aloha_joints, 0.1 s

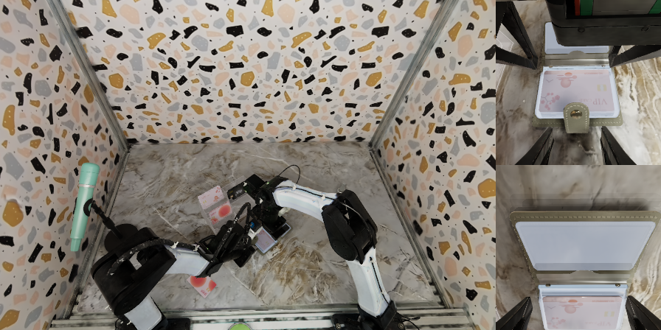R joints 41 126 94 -59 -1 91, 309 -36 32, 0 0 -100, -77 -64 0, 90. L joints -46 94 30 20 3 2, 249 29 34, 46 -55 -70, -77 -64 0, 44. Camera -129 60 893, 65 -3 -76, -3 -100 2
[-0.807, 1.648, 0.527, 0.343, 0.044, 0.039, 0.48, 0.724, 2.195, 1.642, -1.030, -0.017, 1.587, 0.99]

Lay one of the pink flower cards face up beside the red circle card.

[-0.806, 1.649, 0.505, 0.365, 0.038, 0.032, 0.49, 0.726, 2.222, 1.634, -1.016, -0.017, 1.590, 1.00]
